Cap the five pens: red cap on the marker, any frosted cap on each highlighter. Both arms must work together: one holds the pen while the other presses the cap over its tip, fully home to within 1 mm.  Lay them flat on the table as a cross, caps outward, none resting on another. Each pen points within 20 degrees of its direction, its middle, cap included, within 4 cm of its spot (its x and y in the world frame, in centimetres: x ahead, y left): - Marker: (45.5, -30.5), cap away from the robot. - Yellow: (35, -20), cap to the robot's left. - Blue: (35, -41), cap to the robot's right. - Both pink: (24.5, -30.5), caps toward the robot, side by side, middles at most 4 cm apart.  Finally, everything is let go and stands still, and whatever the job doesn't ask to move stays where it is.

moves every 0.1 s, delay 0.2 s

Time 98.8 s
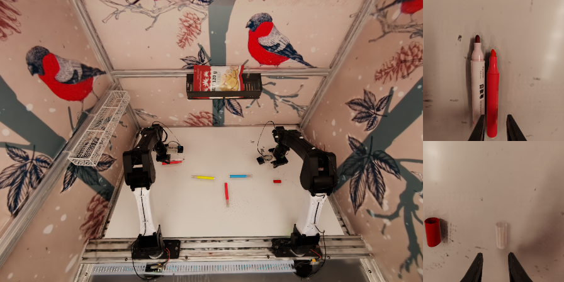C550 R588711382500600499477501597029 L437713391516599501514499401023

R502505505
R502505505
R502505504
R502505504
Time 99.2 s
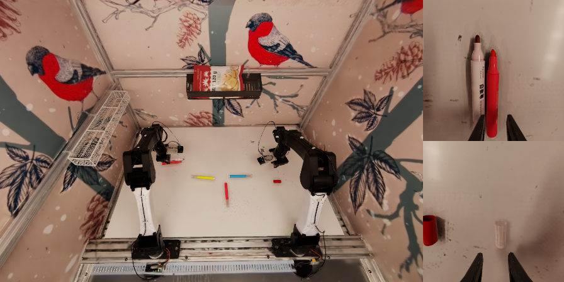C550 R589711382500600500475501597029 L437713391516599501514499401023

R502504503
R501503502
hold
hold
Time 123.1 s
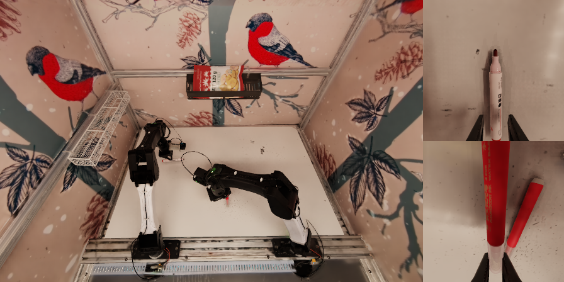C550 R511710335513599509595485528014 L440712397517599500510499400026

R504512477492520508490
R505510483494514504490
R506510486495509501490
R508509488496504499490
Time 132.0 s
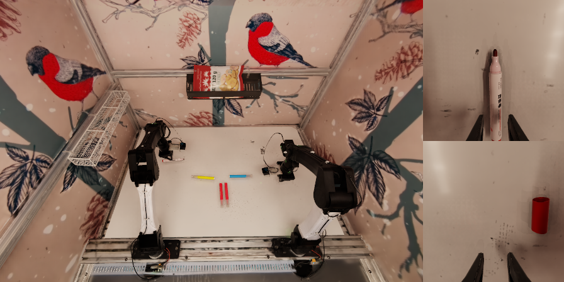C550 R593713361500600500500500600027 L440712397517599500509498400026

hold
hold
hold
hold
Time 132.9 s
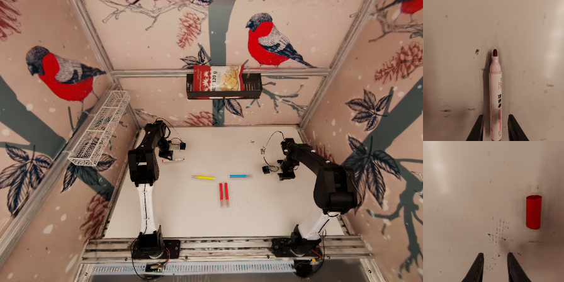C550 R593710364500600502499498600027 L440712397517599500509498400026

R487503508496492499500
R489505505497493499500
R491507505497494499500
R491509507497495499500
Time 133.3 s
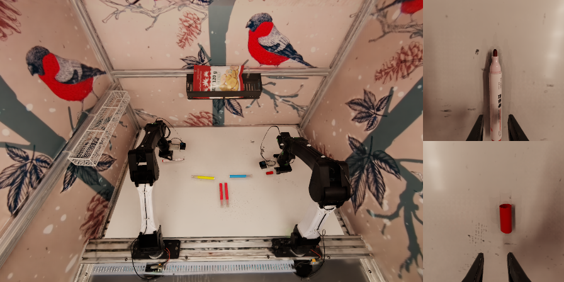C550 R589708370500600502491498600027 L440712397517599500509498400026

R492509507498495499500
R493508505498496499500
R493509504498496499500
R493511504499497499500
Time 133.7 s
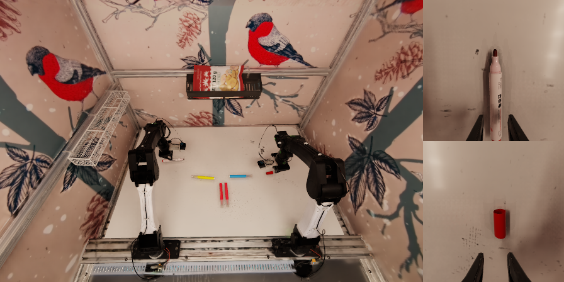C550 R588709373500600501488499599027 L440712397517599500509498400026

R493512503
R495510503
R496509503
R496508502
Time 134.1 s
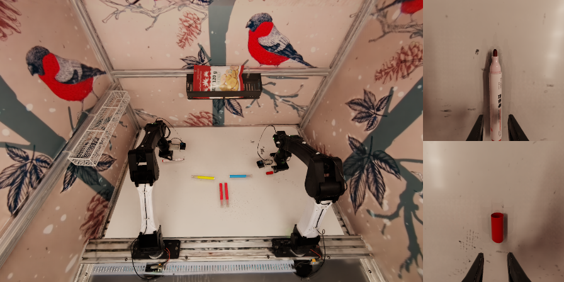C550 R587710373500600500486500599027 L440712397517599500509498400026

R496507502
R496507502
R497507501
R498505501
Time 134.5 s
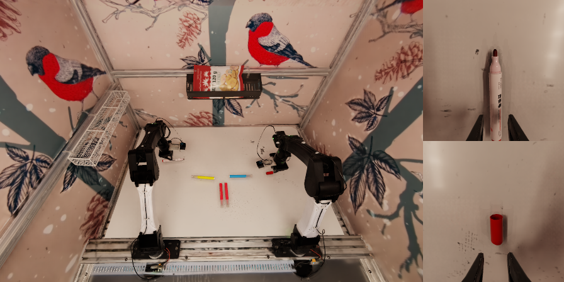C550 R586711374500600500486500599027 L440712397517599500509498400026

R500503500
hold
R501501498
R501501498
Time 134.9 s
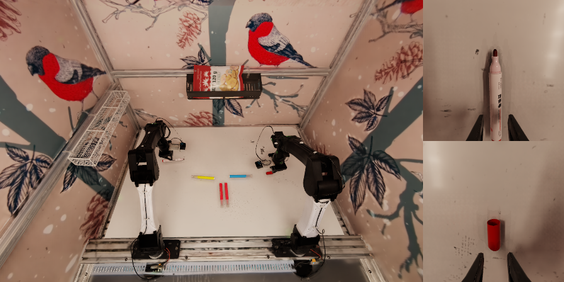C550 R585712374500600500485500599027 L440712397517599500509498400026

R500501498
R500501498
R500501498
R500501498
R500501498
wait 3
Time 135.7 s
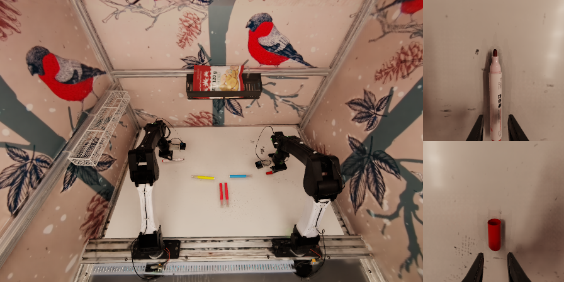C550 R586713374501600500485500599027 L440712397517599500509498400026

R499501499 L499503499
R497502498 L499506498
R496503497 L499510498
R496503498 L499510500
R498505500 L499509502
R501507502 L499510503
R501509503 L499510503
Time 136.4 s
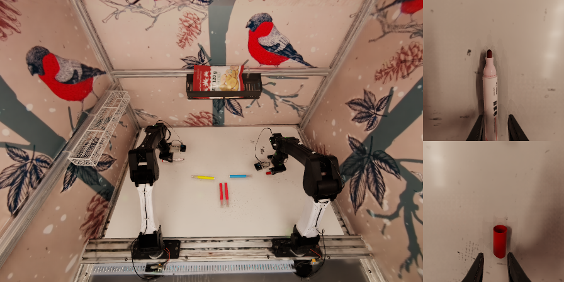C550 R585714372501600498483502599027 L440716395517599498509497401026

R501511504 L499510503
R501512504 L499510502
R501512504 L499510502
R501510503 L499512501
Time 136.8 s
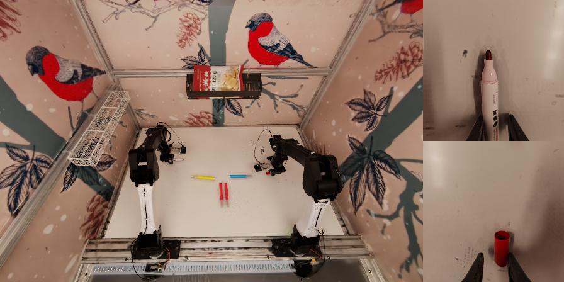C550 R584717372501600499483501599027 L440719395517599499509497400026

R501509504 L499512501
R501509503 L499512501
R501509503 L499512500
R501509503 L499512500
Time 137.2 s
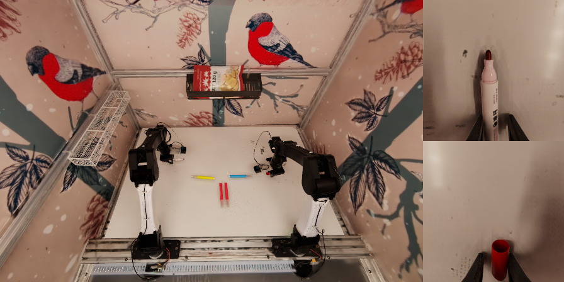C550 R584720372501600499483501599027 L440719395517599500509498400026

R501509503 L499512500
R502509502500502501474 L499512500500500500473
R502509501500502501474 L499512500500500500473
R502509501500502501486 L500511496498500500486
R501509501500501501486 L499511496498500500486
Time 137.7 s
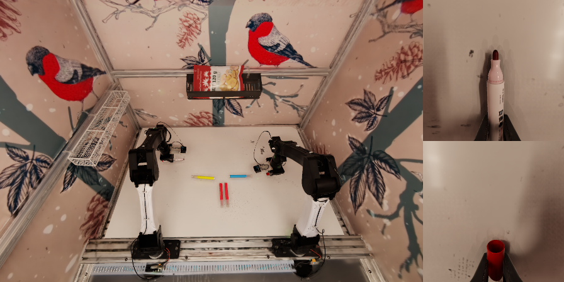C550 R584720373501600500483500599015 L440719396517599502509500400014

R501509501500501501486 L499511496498500500486
R501509500 L500511496
R502509500 L500512496
R502509500 L499511496
R502509500 L499511496
R501509500 L500511496
R501509500 L499511496
R501509500 L500511496
R501509500 L500511496
R502509500 L499511496
R502509500 L499511496
R502509500 L499511496
R501509500 L500511496
R501509500 L500511496
R501495500 L500496499
R501481501 L500481501
R500470502 L507464499
R500460504 L514449497499499500490
R496460507505501501490 L526458488499497500490
R492463506508500502490 L538468481498495500490
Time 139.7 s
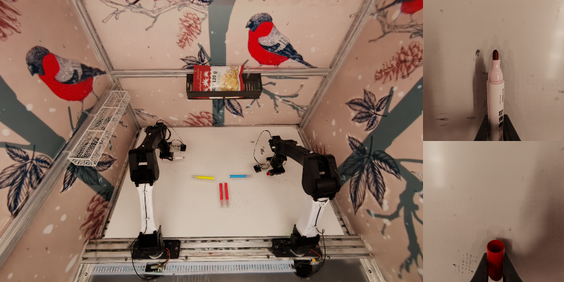C550 R584718373501600498483502599015 L440715398517599501509500400014

R488466505510499503490 L545474478499494500490
R489472506509500503490 L534475485502494500490
R487478507512499503490 L531476489504492501490
R483484509514499504490 L532477492505489501490
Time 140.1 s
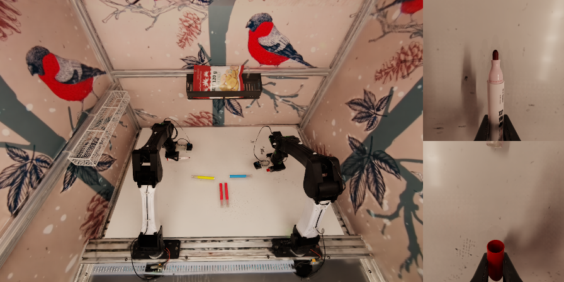C550 R582710374500600503481497598015 L451710392517598496510495401014

R479485511518498505490 L537478491505488501490
R482484514516499505490 L530479495506490500490
R482483518518499506490 L532478495507489500490
R481483520520499507490 L532478494507487500490
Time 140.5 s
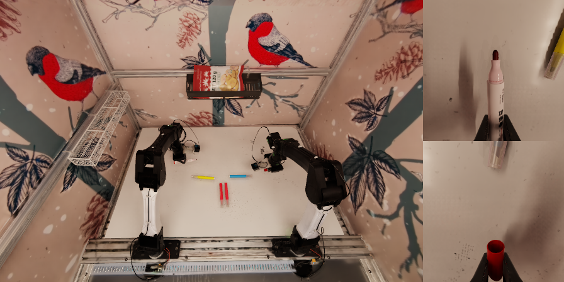C550 R578709373499599511477489597015 L462709387517599496517493402014

R477484519521498508490 L537478492506485501490
R480482518518499508490 L529478496506487501490
R479480522520499508490 L531479496506487500490
R478480523521499509490 L531480494506486500490
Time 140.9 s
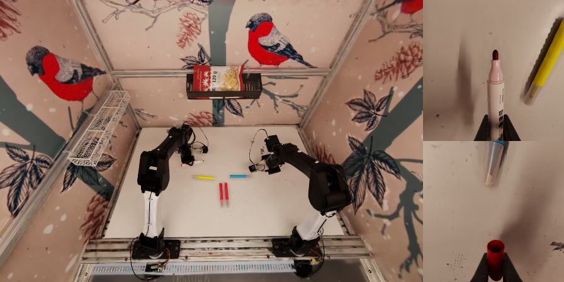C550 R573709374496598522474478594015 L473708383516599498525494403014

R475480521522498509490 L536480491506485500490
R479479521519499509490 L529479495507488500490
R478477524521499510490 L532478495507489500490
R476476525523498511490 L532479495507488500490
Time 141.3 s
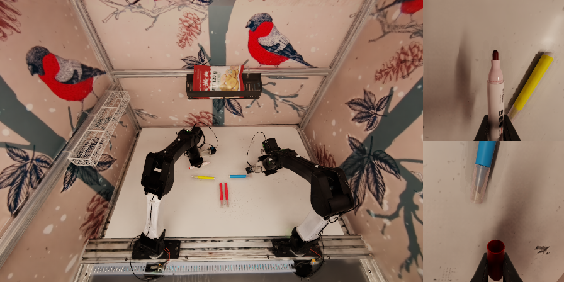C550 R568709376492594533471466590015 L484707378515599499534494406014

R473476523524497511490 L535478493507488500490
R467473526527496513490 L540478495507489499490
R462469531531495515490 L543477498507490499490
R459467533534495516490 L535476507507492498490
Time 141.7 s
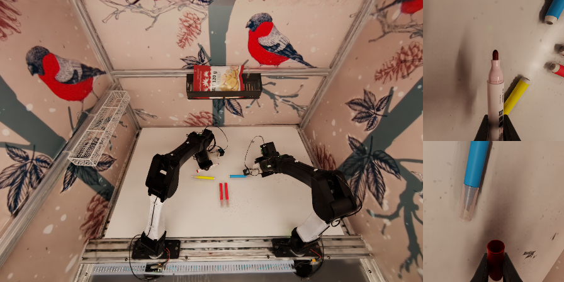C550 R563710377486589544470454583015 L494707374513599500541494409014

R458463534535494518490 L526481513506493499490
R457459536536494519490 L511492510503494500490
R457458537537494520490 L503498506501496502490
R456461535536494520490 L499497504501497502490
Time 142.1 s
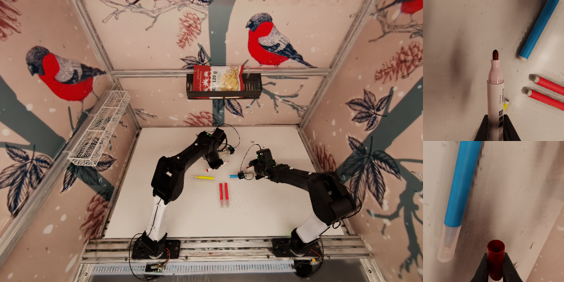C550 R553711380475576560469435569015 L507701374516598506544498410014

R459463531533494519490 L499494505503497501490
R468461527528495517490 L500493506503498501490
R471456524524497516490 L500493506503498500490
R474457520520498514490 L501493506503498500490
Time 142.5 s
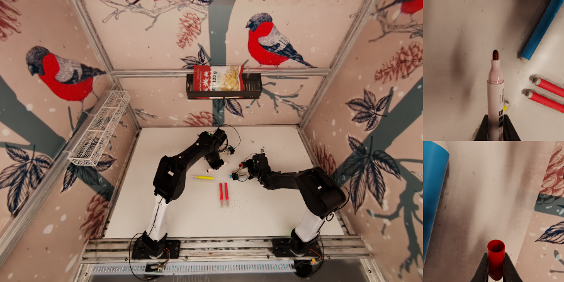C550 R543711385464558573472419551015 L506703374515599504546497411014

R475462516517498512490 L500495504
R479467515514499511490 L500496503
R484468515513500510490 L500497501
R485468514512501509490 L501498501
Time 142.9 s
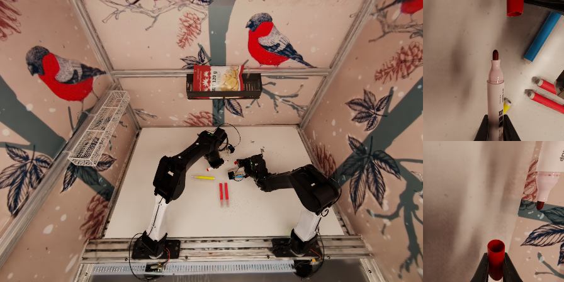C550 R537708387457548577475412541015 L506701375514599506548499412014

R485467514511502509490
R485468513510502509490
R486468513510502509490
R489468515510503509490
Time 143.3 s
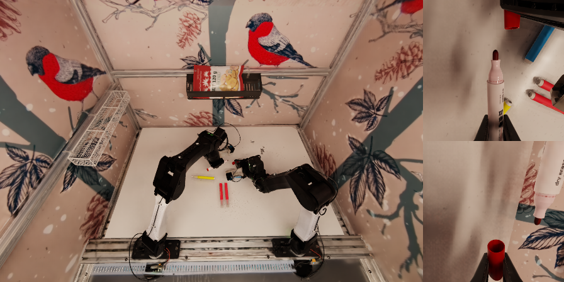C550 R534708387456546577475411539015 L506701375514599507548499412014

R491468516510503509490
R492467517510502509490
R493467517510502509490
R493467516510502509490
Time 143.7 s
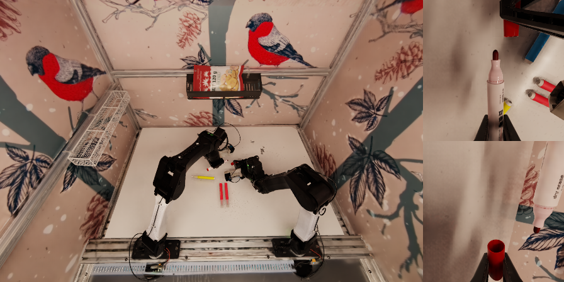C550 R532708386456546577475411539015 L506701375514599507548499412014

R494471514509502508490
R496479509507501506490
R498486505505501503490
R499492503503500502490
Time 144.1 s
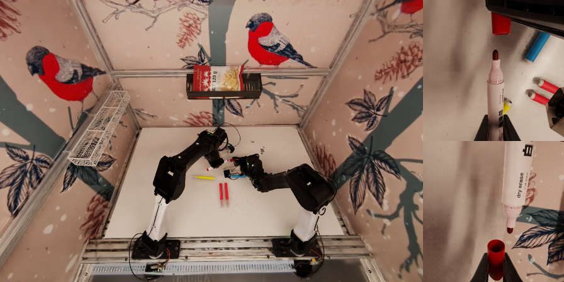C550 R531702389455540580481408535015 L506701375514599507548499412015

R500496502
R500498501
hold
hold
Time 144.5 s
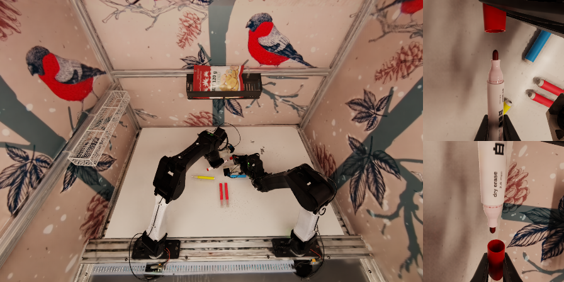C550 R530700390455536582483407532015 L506701375514599507548499412015

hold
R497501498499500501490
R495502496499501502490
R493503496498502503490
R492503495
R493504495
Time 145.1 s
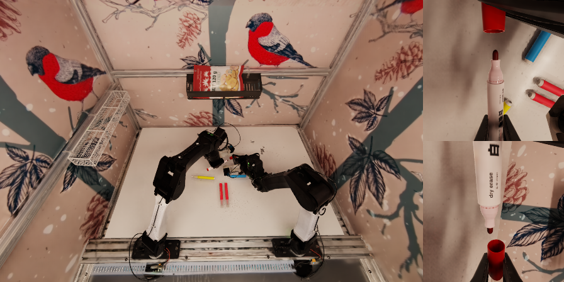C550 R530699390454535582485406532015 L506701375514599507548499412015

R496504497
R497503497
R497503497
R497504497
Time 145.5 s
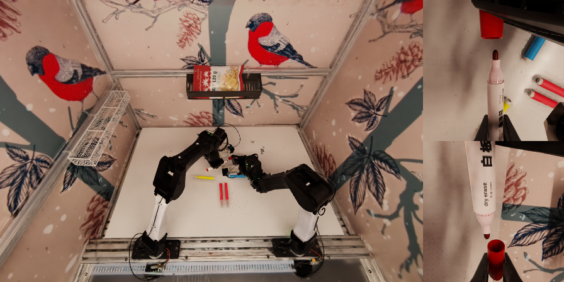C550 R529699389455535582487406532015 L506701375513599506548499412015

R497504497
R497504497
R497503497
R497503497
R497502497
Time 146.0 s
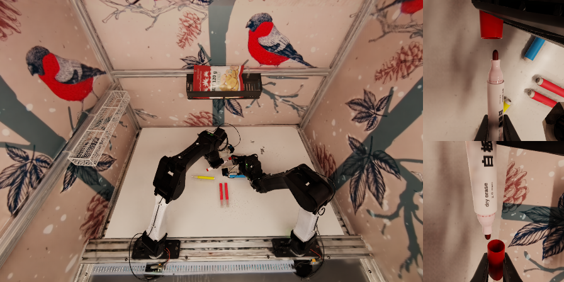C550 R529700389456535583487406533015 L506701375513599506548499412015

R497501497
R497501498
R498500498
R498500498
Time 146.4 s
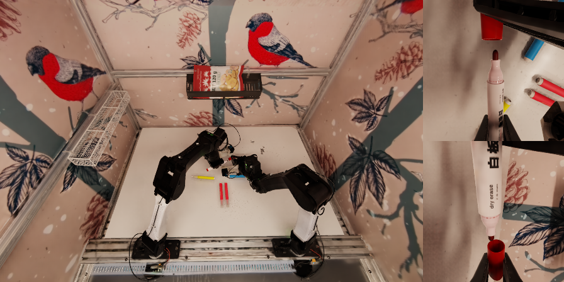C550 R528700389456536582486407533015 L506701375514599506548499412015

R499499499
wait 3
R503499501 L498501498
R504499502 L498500498
R504499502 L498500498
